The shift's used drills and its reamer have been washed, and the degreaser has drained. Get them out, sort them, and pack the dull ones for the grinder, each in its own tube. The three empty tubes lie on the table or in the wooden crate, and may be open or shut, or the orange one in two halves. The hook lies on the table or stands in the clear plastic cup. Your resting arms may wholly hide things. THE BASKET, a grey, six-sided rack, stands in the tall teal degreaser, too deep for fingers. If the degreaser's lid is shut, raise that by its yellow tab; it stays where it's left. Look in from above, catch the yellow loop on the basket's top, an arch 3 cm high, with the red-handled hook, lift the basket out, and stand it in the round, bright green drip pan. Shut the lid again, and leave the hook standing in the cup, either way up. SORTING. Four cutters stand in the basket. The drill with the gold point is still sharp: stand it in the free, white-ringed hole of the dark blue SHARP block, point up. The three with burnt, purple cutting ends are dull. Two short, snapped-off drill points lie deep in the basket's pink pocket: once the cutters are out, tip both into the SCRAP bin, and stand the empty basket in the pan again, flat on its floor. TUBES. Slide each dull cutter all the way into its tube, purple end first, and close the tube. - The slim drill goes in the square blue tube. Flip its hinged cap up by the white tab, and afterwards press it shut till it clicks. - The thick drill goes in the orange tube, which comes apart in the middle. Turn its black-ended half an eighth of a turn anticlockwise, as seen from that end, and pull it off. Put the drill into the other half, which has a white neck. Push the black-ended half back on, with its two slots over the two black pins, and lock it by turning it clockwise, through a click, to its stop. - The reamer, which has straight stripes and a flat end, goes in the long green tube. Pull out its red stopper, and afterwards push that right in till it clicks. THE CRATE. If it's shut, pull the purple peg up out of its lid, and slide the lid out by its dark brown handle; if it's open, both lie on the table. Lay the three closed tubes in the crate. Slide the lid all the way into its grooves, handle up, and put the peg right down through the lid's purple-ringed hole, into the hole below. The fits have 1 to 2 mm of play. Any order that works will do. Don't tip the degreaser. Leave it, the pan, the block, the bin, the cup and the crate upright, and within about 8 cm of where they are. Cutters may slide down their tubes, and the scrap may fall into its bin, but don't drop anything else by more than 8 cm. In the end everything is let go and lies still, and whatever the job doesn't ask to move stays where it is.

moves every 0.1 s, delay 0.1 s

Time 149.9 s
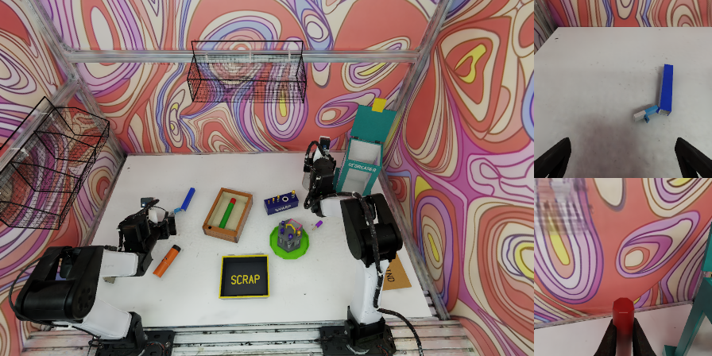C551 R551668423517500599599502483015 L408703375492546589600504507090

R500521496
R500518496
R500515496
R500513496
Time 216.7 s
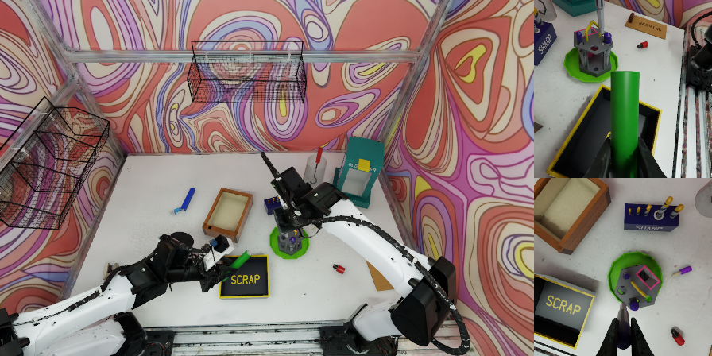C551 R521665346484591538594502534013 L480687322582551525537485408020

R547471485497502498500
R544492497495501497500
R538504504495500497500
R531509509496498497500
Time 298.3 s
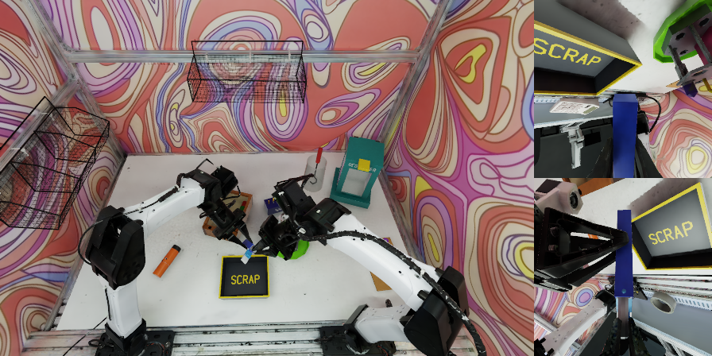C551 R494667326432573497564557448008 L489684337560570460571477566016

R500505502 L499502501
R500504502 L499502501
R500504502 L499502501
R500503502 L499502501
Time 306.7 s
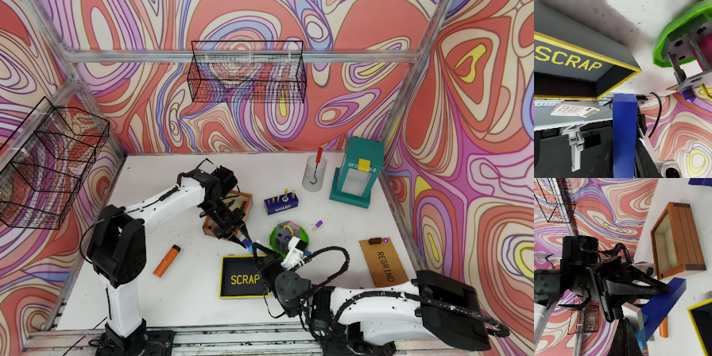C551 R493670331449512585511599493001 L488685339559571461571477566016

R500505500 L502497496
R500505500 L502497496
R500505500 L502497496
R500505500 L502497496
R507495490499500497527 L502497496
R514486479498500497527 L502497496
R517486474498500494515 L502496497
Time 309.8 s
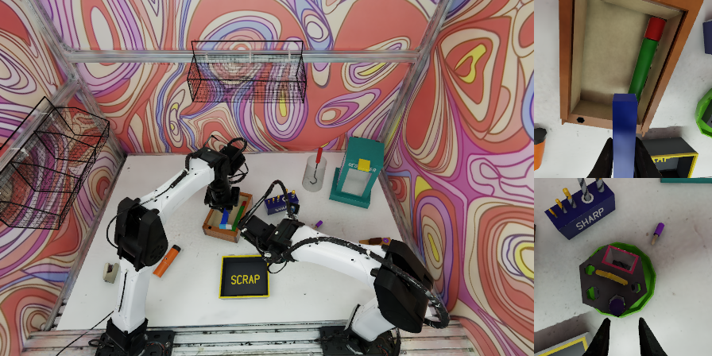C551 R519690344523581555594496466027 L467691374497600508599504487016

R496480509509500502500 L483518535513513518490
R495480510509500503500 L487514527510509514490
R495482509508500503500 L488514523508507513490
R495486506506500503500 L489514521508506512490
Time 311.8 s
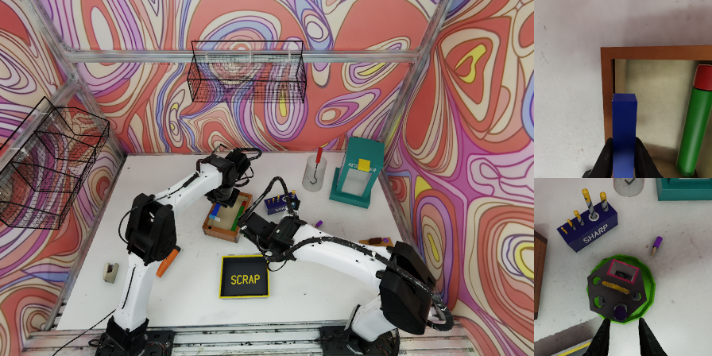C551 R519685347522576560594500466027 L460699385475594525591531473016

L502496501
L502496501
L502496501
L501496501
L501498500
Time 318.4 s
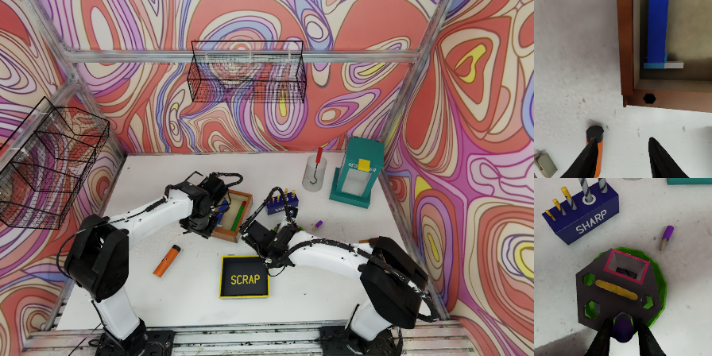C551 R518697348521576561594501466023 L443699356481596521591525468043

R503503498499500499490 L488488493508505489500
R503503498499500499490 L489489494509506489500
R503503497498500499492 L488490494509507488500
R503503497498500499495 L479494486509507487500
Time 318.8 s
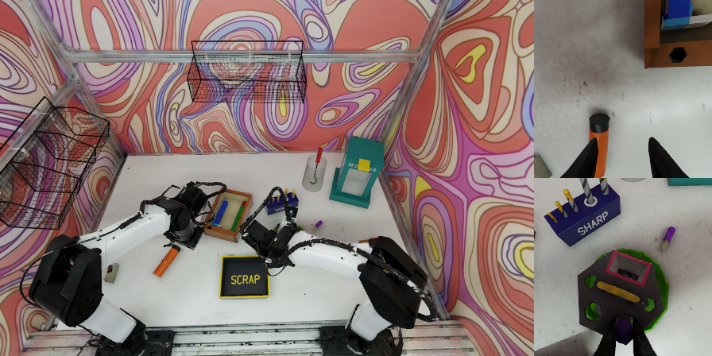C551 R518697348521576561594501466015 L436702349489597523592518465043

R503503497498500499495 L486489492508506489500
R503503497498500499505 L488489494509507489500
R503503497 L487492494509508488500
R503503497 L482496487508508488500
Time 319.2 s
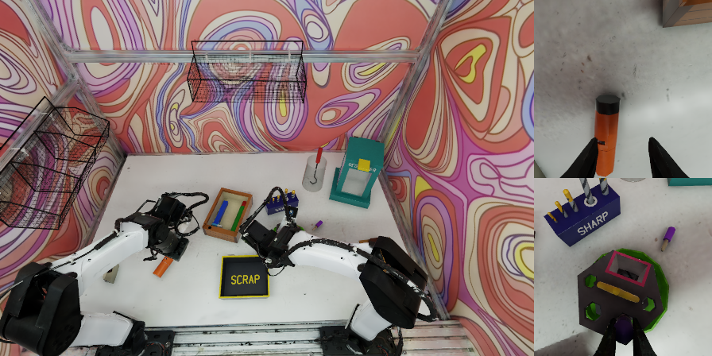C551 R518697348521576562594501466015 L426706340499597524593510463043

R503503497 L486492491508508490500
R502503497 L492490496509509491500
R503503497 L495490499509509492500
R502503497 L493491498508507493500
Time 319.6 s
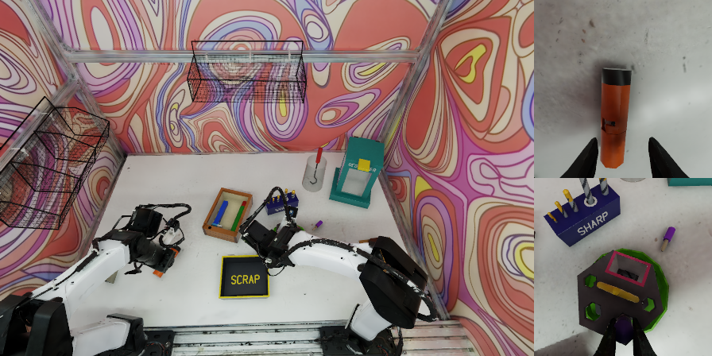C551 R518697348521576562594501466015 L421708335506597524592504461043

R502503497 L495490500508507494500
R502503497 L497488502508507494500
R502503497 L498488503508506495500
R502503497 L498488504508505496500
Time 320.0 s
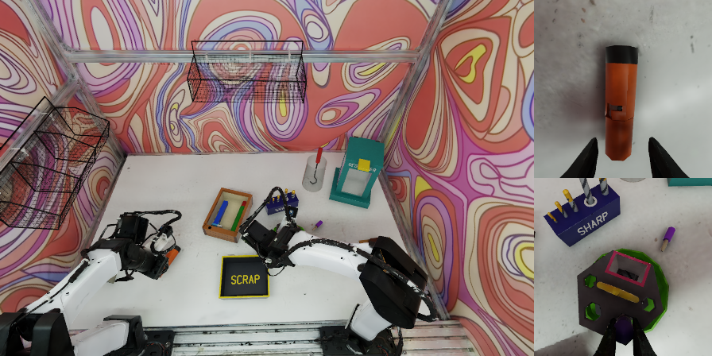C551 R518697348522576562594501466015 L417709332511596525591501458043

R502503497 L499488504508505496500
R502503497 L498488504508505496500
R502503497 L498488504508504496500
R502503497 L500487505507504497500
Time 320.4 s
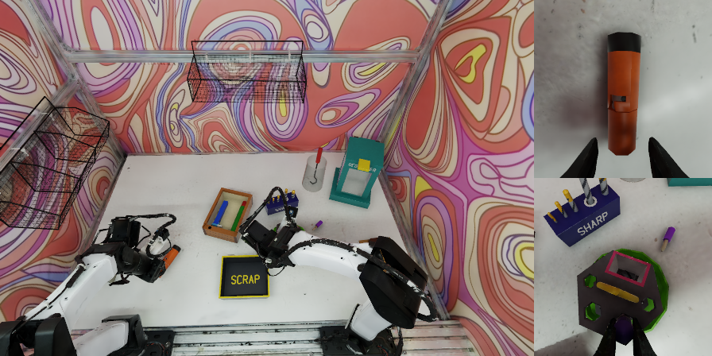C551 R518697348522576562594501466015 L415710330514596526590499457043

R502503497 L502487507507504498500
R502503497 L503486508506503498500
R502503497 L503486508506502498500
R502503497 L502486508506502498500
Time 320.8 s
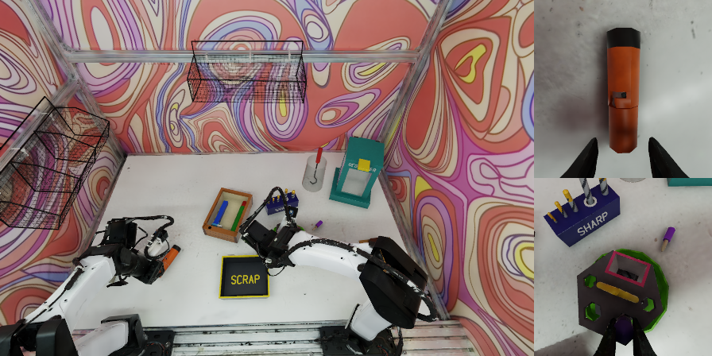C551 R518697348522576562594501466015 L415710330515595526589498455043

R502503497 L502487508506502498500
R502503497 L502488508506501499500
R502503497 L502489507504501499500
R502503497 L501492506503500500500
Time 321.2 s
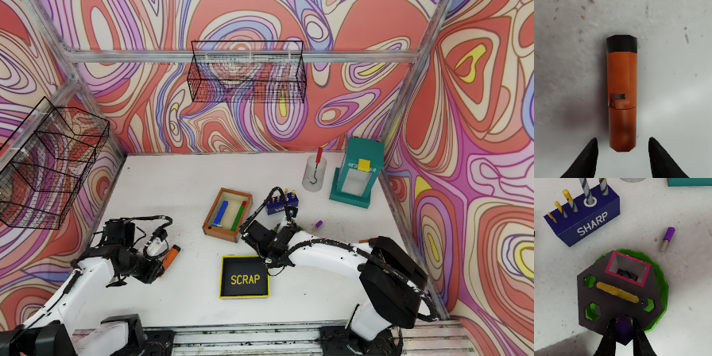C551 R518697348522576562594501466015 L416708330516594529589499454043

R502503497 L500494505
R502503497 L500498502
R502503497
R502503497
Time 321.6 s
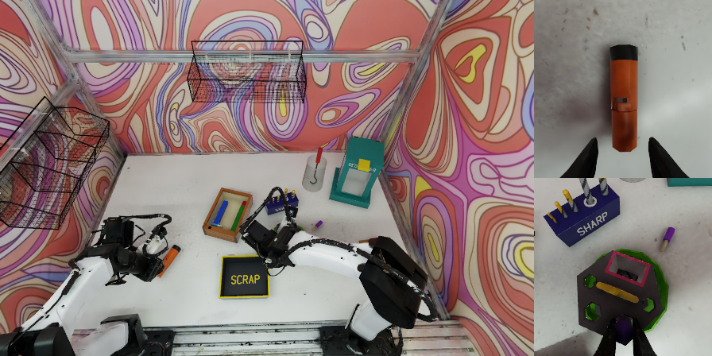C551 R518697348522576562594501466015 L416707331517594531589499454043

R502503497
R502493497498500499508
R502482497
R502470497
R500458498
R496447501502500502500
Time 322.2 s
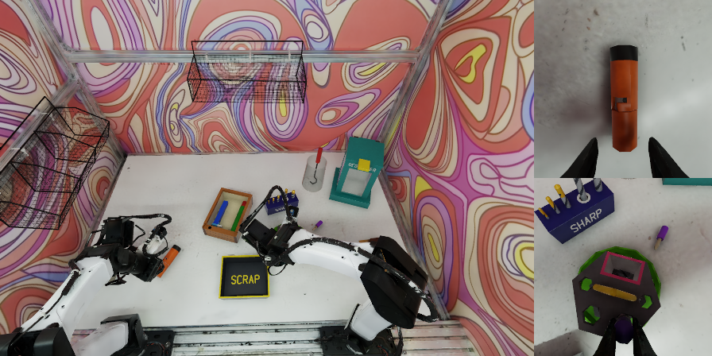C551 R520695347525578557594495466016 L416707331517594531589499454043

R495440504504500504500
R495433504506500505500
R497428504507500505500
R507439500502494504500
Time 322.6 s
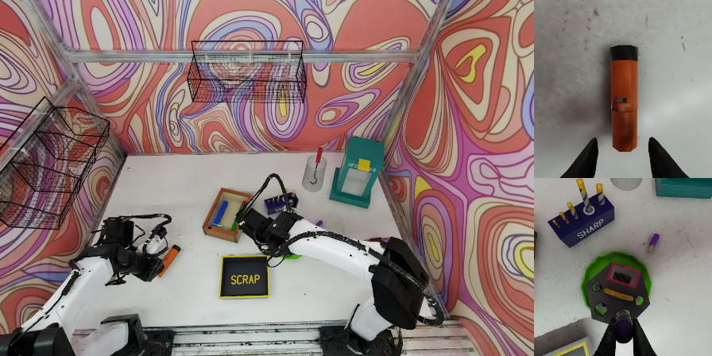C551 R519681347525579556594494466016 L416707331516594531589499454043

R518452496498488503500
R528467491493482501500
R529474489492477501500
R527482488490473500500
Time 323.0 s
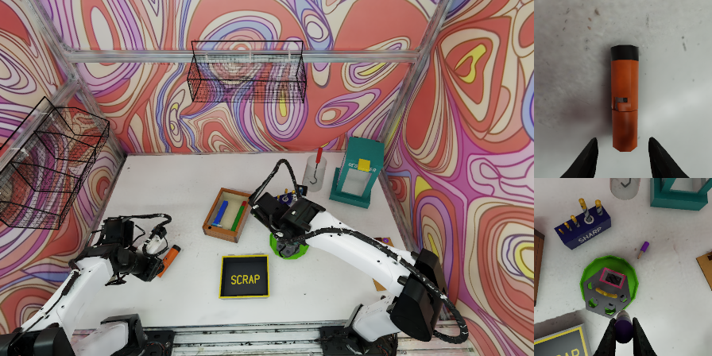C551 R530673345518585550597491479016 L416707331516594531589499455043

R525486488489471500500
R523490489490470501500
R522494489490469501500
R522501488490468501500
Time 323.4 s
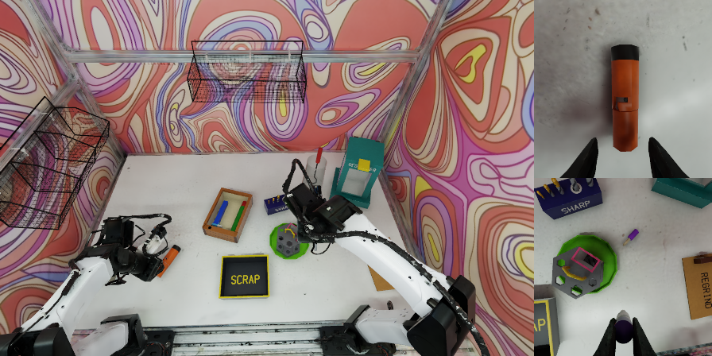C551 R540674341511592538599488499016 L416707331516594531589500455043

R521505490491468502500
R519511491492468502500
R518513492493468503500
R509506497498473503500
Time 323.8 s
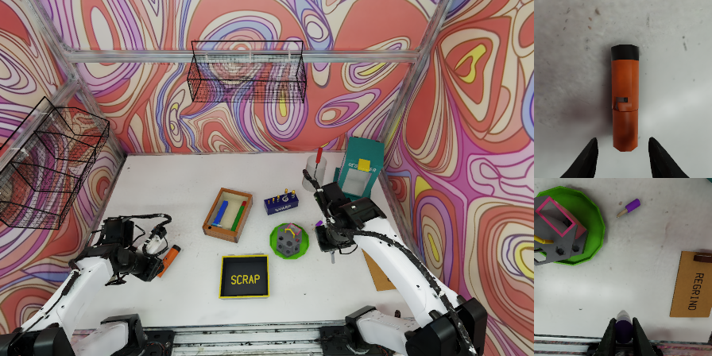C551 R552683335503598519596491526016 L416707331516594531589500455043

R509508500499474503500
R510510501500475503500
R511510503501478503500
R514513504501478502500
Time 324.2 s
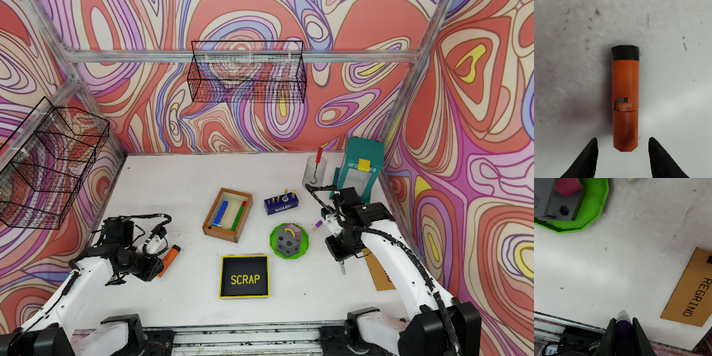C551 R558690330499600509590497544016 L416707331516594531589500455043

R515516506500476502500
R514515507501478501500
R509518510503481501500
R504521513505484501500
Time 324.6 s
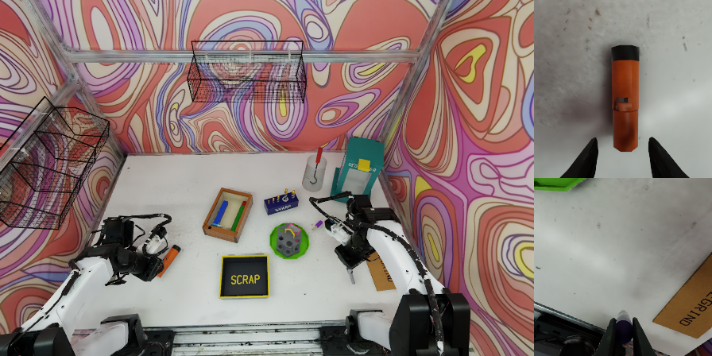C551 R563699328497600499582503557016 L416707331516594531589500455043

R496522522507489501500
R489521531509493501500
R485518537512495501500
R485517535512497501500
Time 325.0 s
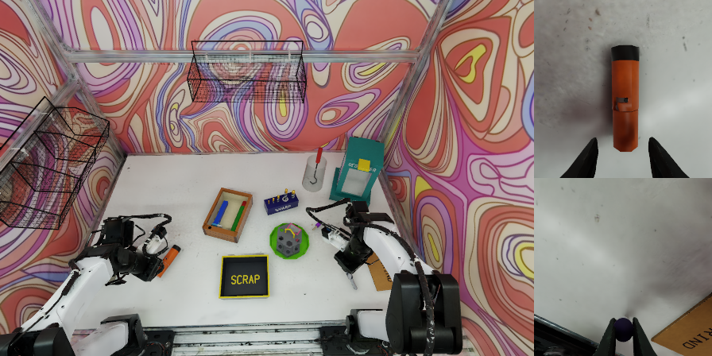C551 R562708329496600496578505562016 L416707331516594531589500455043

R487514532511499501500
R491506529511500501500
R492504526511500501500
R492503525511499501500
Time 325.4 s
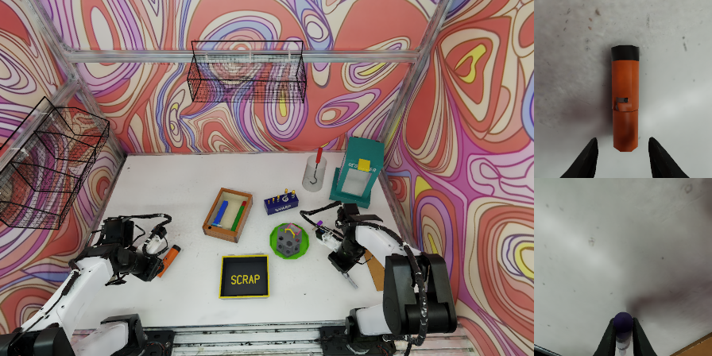C551 R561714331496600497578505563016 L416707331516594531589500455043

R492503524510499501500
R492503524510499501500
R493502524510499501500
R493501524510499501500
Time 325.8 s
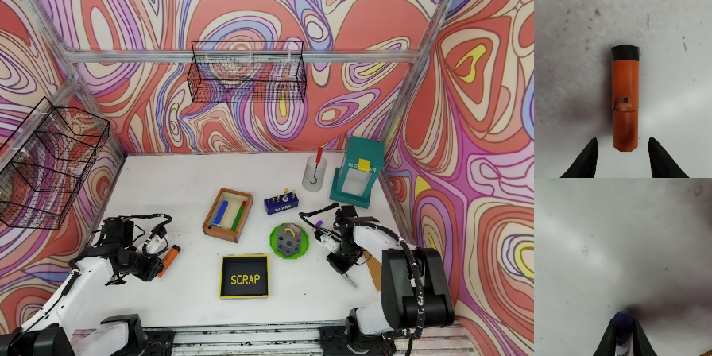C551 R560717332496600497578505563016 L416707331516594531589500455043

R493503524510499501500
R493503524510499501500
R493503524510499501500
R493503524510499501500
R493503524510499501500
R493503524510499501500
R493503524510499501500
R493503524510499501500
R493503524510499501500
R493503524510499501500
R493503524510499501500
R493503524510499501500
R493503524510499501500
R493503524510499501500
R493503524510499501500
R500500500500500500500
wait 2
R498500502
R498500502 L501509500
R498500502 L501516499500498500500
R498500502 L502521498
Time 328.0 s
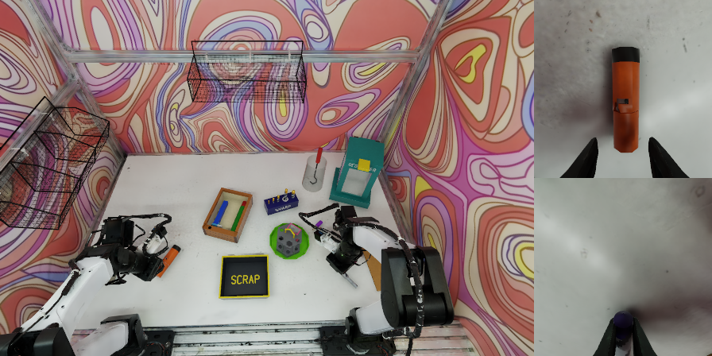C551 R560717332496600496578505563016 L416707333516593533589501455043

R498500502 L501522494497497500500
R498500502 L500520495497498500500
R498500502 L499518497498498501500
R498500502 L499519495498498501500
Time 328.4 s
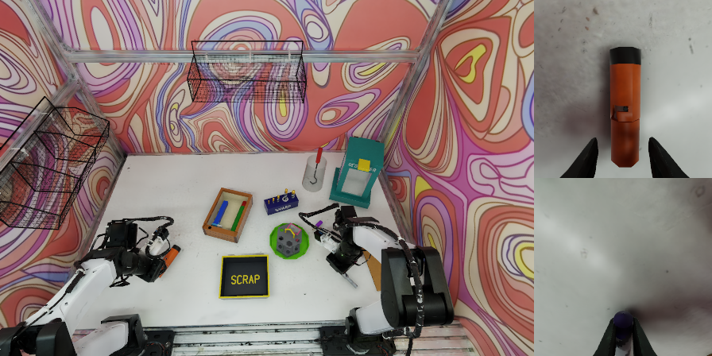C551 R560717332496600496578505563016 L416711333516593533590501455043

R498500502 L499519494497498500500
R498500502 L498518494497499500500
R499500502 L499518494497499500500
R498500502 L499517494
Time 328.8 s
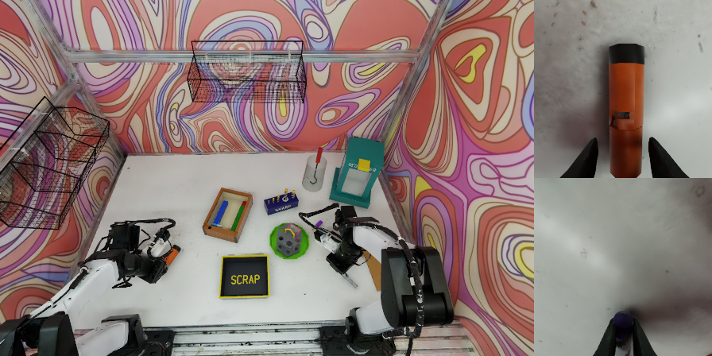C551 R560717332496600496578505563016 L416714333515593533590501456043

R498500502 L499514493
R498500502 L499511494
R499500502 L499509493
R498500502 L499510492497499500500
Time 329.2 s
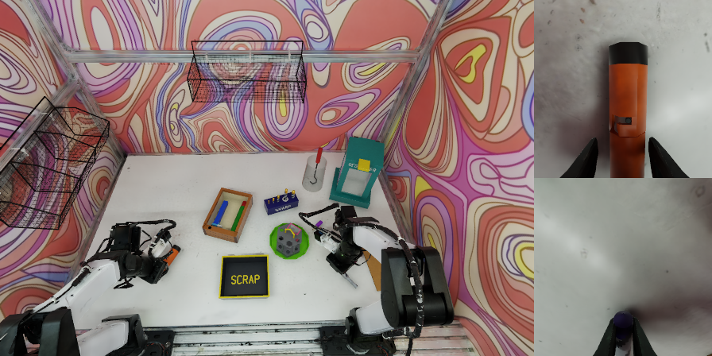C551 R560717332496600496578505563016 L416715333515593534590501456043

R498500502 L499510491496499500500
R498500502 L500510491496499500500
R498500502 L500508492497499500460
R499500502 L499505495498499500460
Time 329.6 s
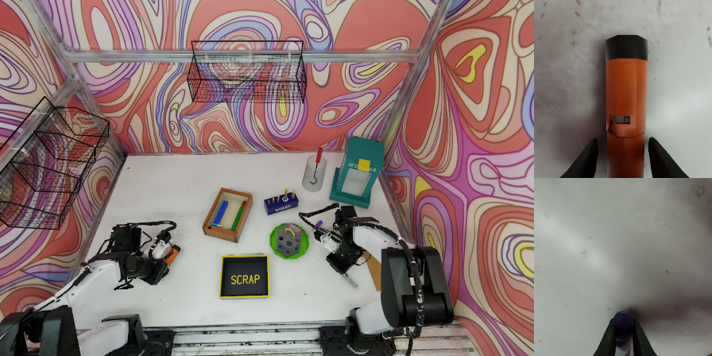C551 R560717332496600496578505563016 L417717332515594531590500456027

R498500502 L499502498499499500474
R498500502 L499502497499500500473
R499500502 L500502497499500500473
R498500502 L500502497
R498500502 L500502498
R498500502 L500502498
R498500502 L500502498
R498500502 L500502498
R498500502 L500502498
R499500502 L500502498
R498500502 L500502498
R498500502 L500502498
R498500502 L500502498
R499500502 L500502498
R499500502 L500502498
R499500502 L500502498
R497500507 L501487497
R495500512 L502472497500501500490
R494500515 L503461499
R492500521 L514459505508506499490
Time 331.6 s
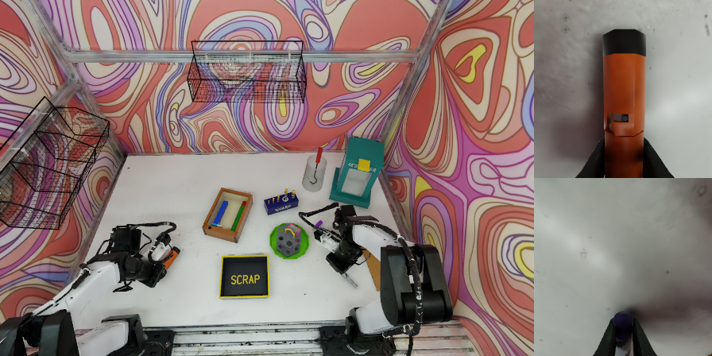C551 R560717332497600493578507562016 L417712330515594531590500456028

R490500526504500500500 L526465506513511499490
R490500526505500501500 L537475502515516498490
R491500526508500502500 L540480503517516497490
R492500524509500502519 L540483504518516497490
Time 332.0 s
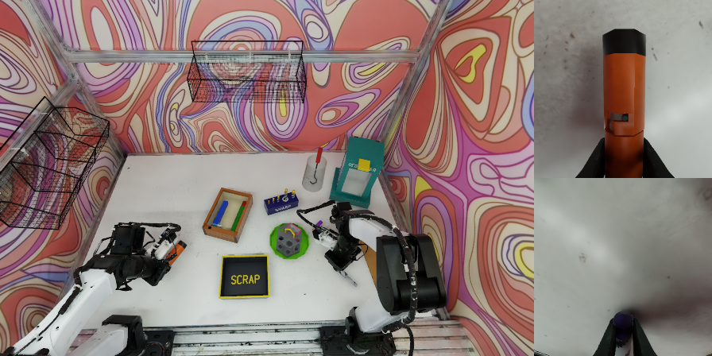C551 R560717332498599488578509562016 L426706330522590539582505443028

R492500525510500502519 L541481508520515497490
R489483521509499503523 L537478512521513496490
R490469522509499502513 L533477515520511496490
R489458523510499502507 L529478515519509496490
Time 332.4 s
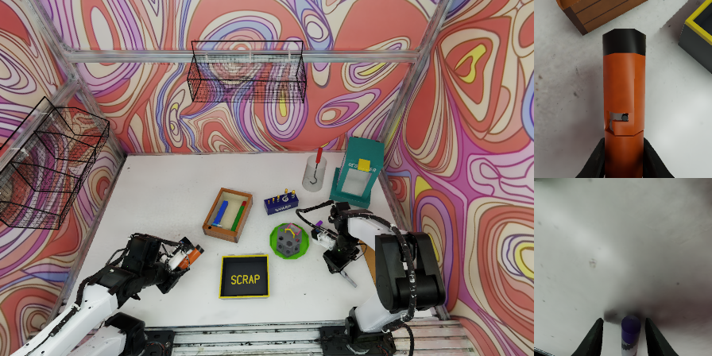C551 R558717333496599488578511562045 L438704328531583546570513430028

R480451518508499504500 L529478515518509496490
R471450509505499507500 L530477514519510495490
R463453500501498509500 L531475514519510494490
R471464499500499508500 L524476514516507494490
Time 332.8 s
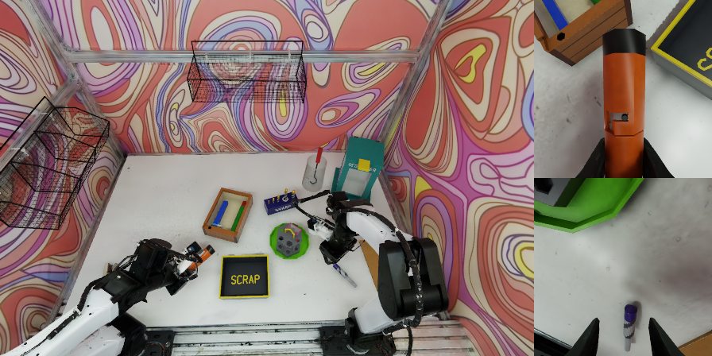C551 R552706337493599491575512565045 L446703329538577551561521424028

R470464498500500509500 L525475514516507494490
R468461498500500510500 L527474513517508495490
R461455498500499511500 L532475511519511495490
R469462501502500510500 L525476511516508495490
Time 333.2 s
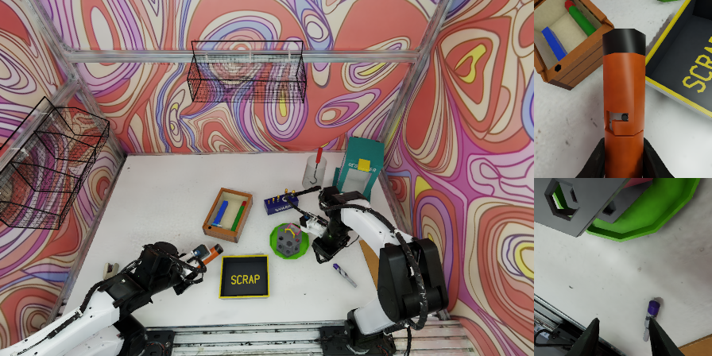C551 R542697335485598486573520566045 L453701330545570556554528421028

R469462498501500510500 L525476512516508495490
R468461495499500510500 L527474512517509495490
R460455496500499512500 L533473511519512495490
R468463498501499510500 L526475510516509495490
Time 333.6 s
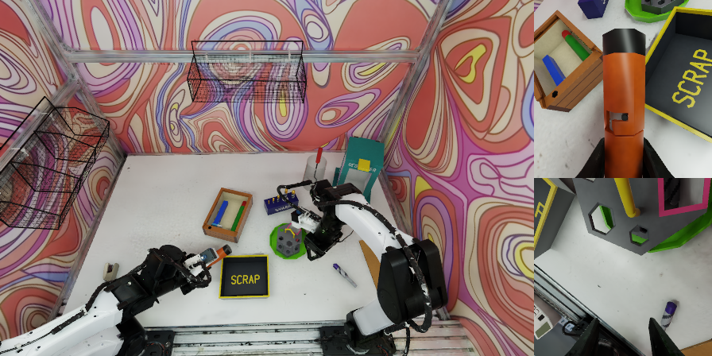C551 R535690334479597484570526566045 L458700330550565557548534419028

R469465496499500510500 L527472511517510494490
R468464494498500510500 L529471510518510494490
R461458495498499512500 L535470509520513493490
R468464497499499511500 L529472508517510494490
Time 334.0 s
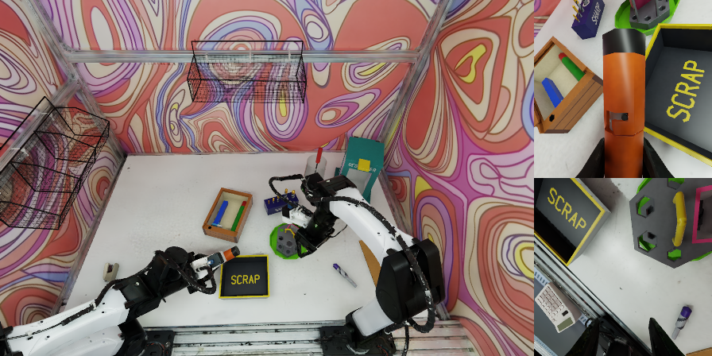C551 R526683332473594480567533566045 L465699330556560557540541418028

R469464495498499511500 L529471510517510493490
R467463493497499511500 L531468509518511492490
R460457493498498512500 L536468508520513492490
R468464494499499511500 L530470506517511492490
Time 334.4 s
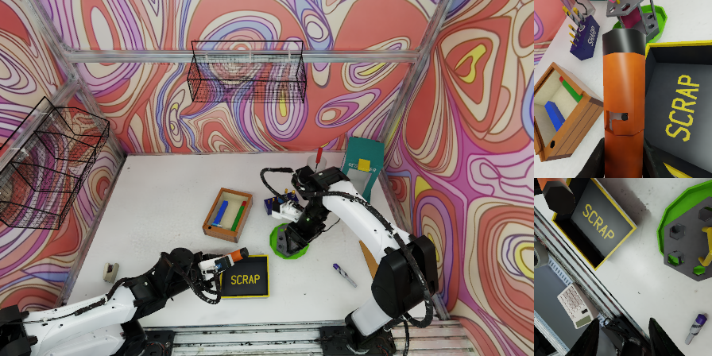C551 R518675331467591476563541566045 L471698332561554557533548419028

R469479493499500511500 L532468505517512492490
R471493493498500510500 L532466505518512491490
R468498494498499511500 L534468504518513492490
R470499497500499510500 L531467504516512492490
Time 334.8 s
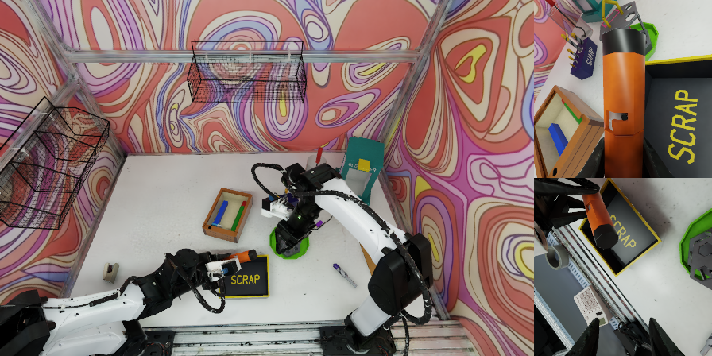C551 R511674328462588471560547565045 L477697332567549556525556421028

R477494501502500509500 L530465504516511491490
R483490503504500508500 L529464504515510491490
R487488504504500507500 L529464504514510491490
R489488503504500506500 L527464505514509491490
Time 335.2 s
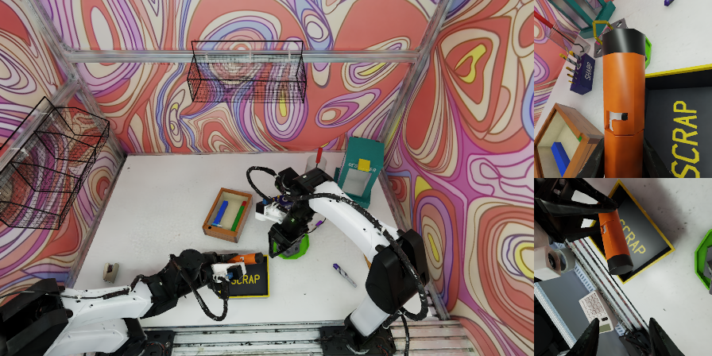C551 R508675328459586470559550564045 L481697331571545554519561423028

R490489503503500506500 L527463506513508490490
R491489502503499506500 L527463506513508490490
R492489502503499505500 L526464505513508490490
R494490502503499504500 L525464505512508491490
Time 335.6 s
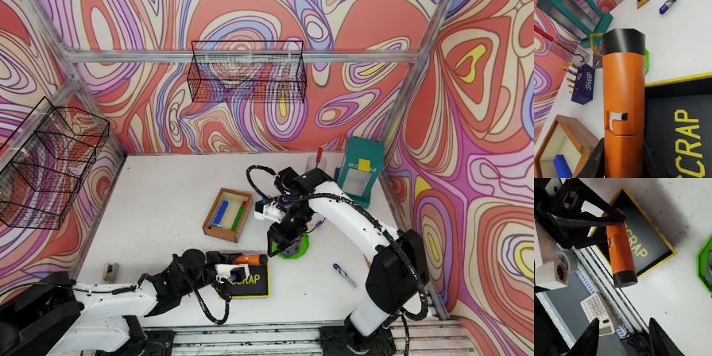C551 R506675328457585470558551563045 L484696332574542552516564425028

R496491502503500503500 L521465504511506491490
R498493502503500502500 L519466504509505491490
R500496501 L517468504508504491490
R500496500 L516470504508504492490
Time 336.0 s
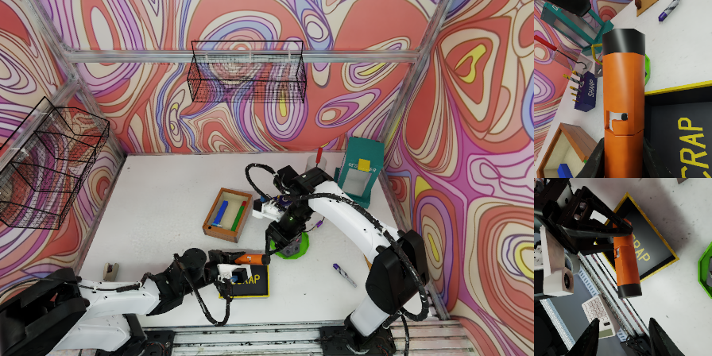C551 R505674328455585471556551565045 L486694332576539551515566427028

R500497500 L515470504507504492490
L515471504507504493490
L513474503506503493490
L508483502505502495490
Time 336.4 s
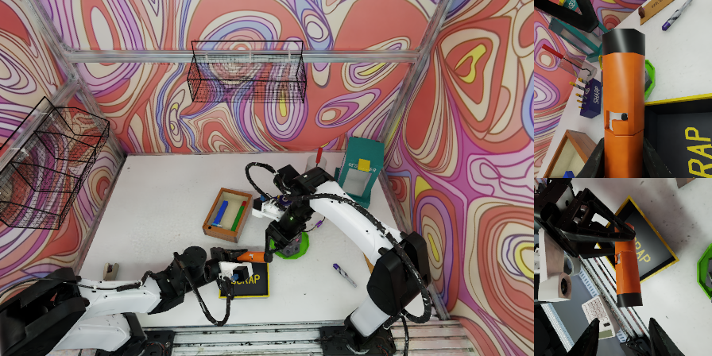C551 R505673328455585472556551565045 L489689333579533551517569429028

L503493500502501498490
hold
hold
hold
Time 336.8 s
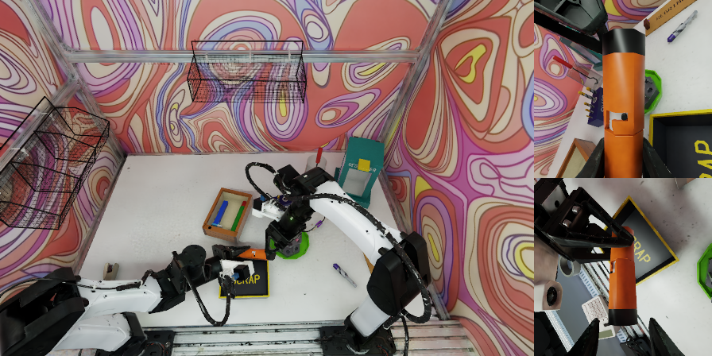C551 R505673328455585472556551565045 L490687333581530551518570431028

R499506498
R497510497499499499500
R496513495
R498513495
R499513496
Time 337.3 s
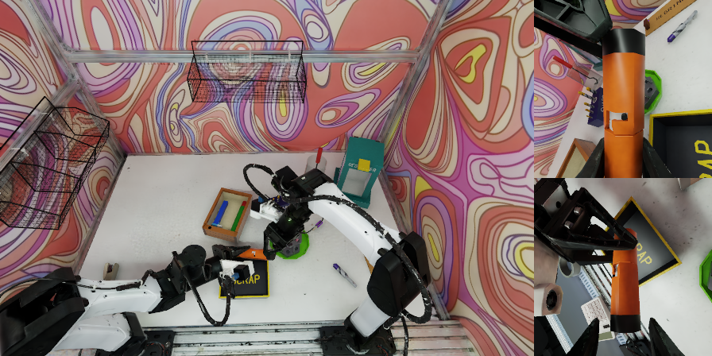C551 R503674327455585472555551566045 L490687333581530551518570431028

R499513497
R498513496498500499500
R498514495
R498513495
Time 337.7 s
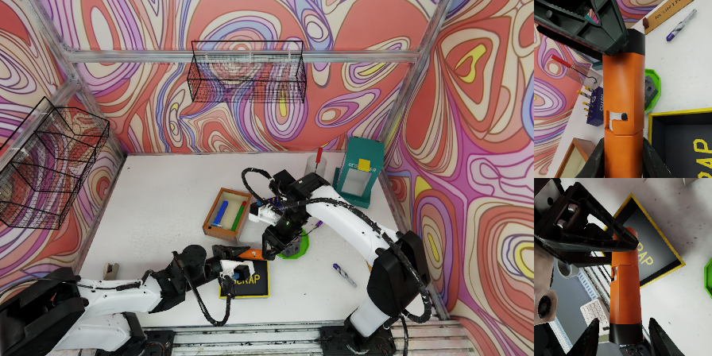C551 R502676327455585472555551566045 L490687333580531551517570430028

R499511496
R500507498
R500505498
R501505498
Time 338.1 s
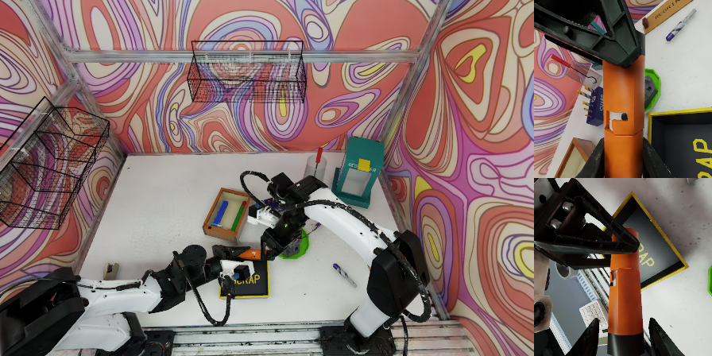C551 R502678326455585472555551566045 L490687333580531551517570430028

R501505498
R502505497
R502504497
R501503498499499499460
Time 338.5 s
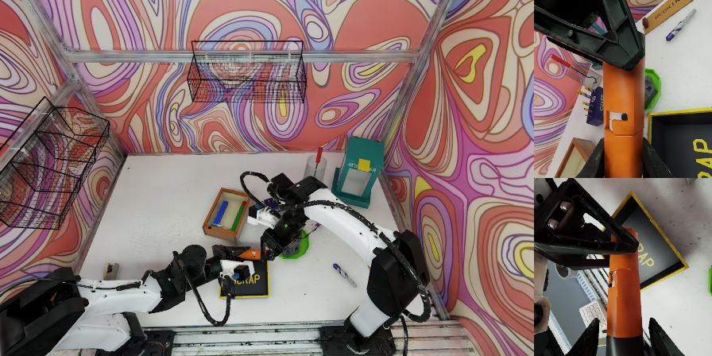C551 R502679326456585471556552565037 L490687333580531551517570430028

R500501500499499500460
R500501500500499500473
R500500500500499500473
R500500500500499500473
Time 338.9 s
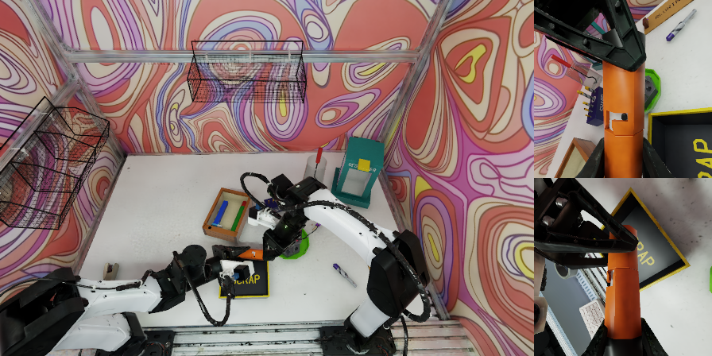C551 R502679326456585471555552565028 L490687333580531551517570430028

hold
hold
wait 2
R500501500505496498490
R500501501510493496490
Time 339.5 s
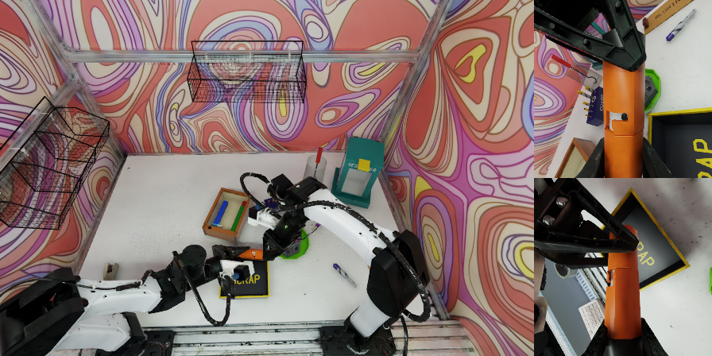C551 R502679326457585471554550567028 L490688333580531551517570430028

R501501501516490494490
R501499502519489494490 L500498501
R502498502521489494490 L501496501
R502497502521489494490 L501495501
